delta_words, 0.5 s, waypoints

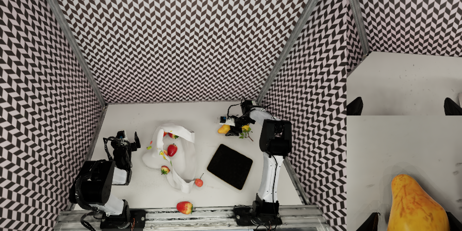R 325 858 584, -47 87 15, 10 -12 99, 72. L -265 747 476, -14 10 99, 99 -1 14, 92. Camera 889, -1 77 63, 100 2 0

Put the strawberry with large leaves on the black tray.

R up 38 near 28 tipnear 1 tipleft 1 open 1 L right 0
